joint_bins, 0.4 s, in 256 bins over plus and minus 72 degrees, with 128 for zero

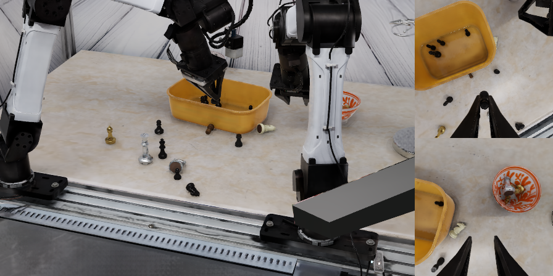R joints 21 102 67 -26 11 17, 411 -183 94, 52 -1 -85, 2 -100 3, 39. L joints -47 108 86 -45 -5 -14, 317 -11 126, 33 -22 -92, -53 -85 1, 12. Camera -965 -406 731, 84 27 -47, 30 -95 0

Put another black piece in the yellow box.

149 132 126 122 122 121 106 148 147 149 132 127 126 0
